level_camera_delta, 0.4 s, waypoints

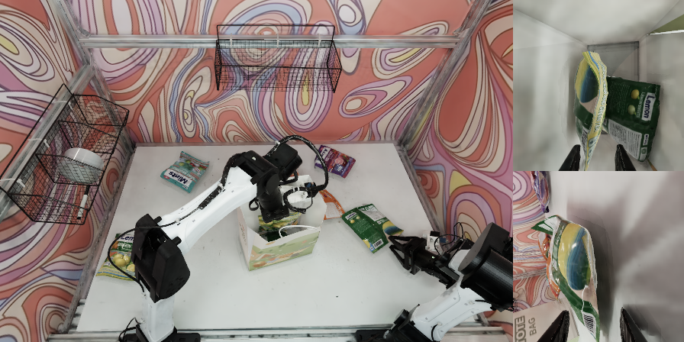R 435 854 408, -51 46 73, 26 89 -37, 38. L 56 678 416, 23 96 18, 22 13 -97, 27. Camera 880, 0 77 64, 100 0 0

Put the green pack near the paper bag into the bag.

R492509516498502499490 L482435487502503495501
